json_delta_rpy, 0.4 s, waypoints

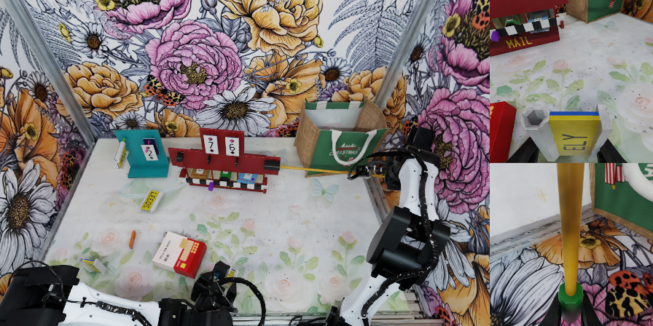R 406 -531 180, 46 -27 -85, 86 -11 50, 17. L 131 -14 96, 81 -40 -43, -46 -89 -5, 54. Camera -135 -58 885, 65 -1 -76, -1 -100 1

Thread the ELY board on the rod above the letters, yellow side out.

{"right": {"position": {"x": 0.0, "y": 0.1, "z": 0.0}, "grip": 0.04}, "left": {"position": {"x": 68.6, "y": -57.9, "z": 54.9}, "rotation": {"roll": 22.3, "pitch": -17.3, "yaw": -5.7}, "grip": 0.46}}
